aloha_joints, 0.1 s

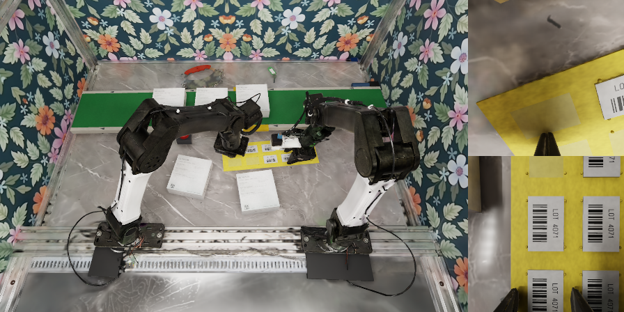R joints 10 101 57 -43 -24 -86, 277 -188 19, -6 41 -91, 99 12 -2, 41. L joints -47 121 87 -52 -2 -34, 279 9 15, 6 0 -100, -26 -97 -1, 0. Camera -180 -17 838, 48 2 -88, 3 -100 -1
[-0.822, 2.115, 1.516, -0.913, -0.036, -0.589, 0.00, 0.167, 1.760, 0.988, -0.758, -0.423, -1.504, 0.45]

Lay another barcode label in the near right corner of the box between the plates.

[-0.819, 2.117, 1.491, -0.901, -0.029, -0.595, 0.00, 0.167, 1.767, 0.971, -0.724, -0.422, -1.498, 0.44]
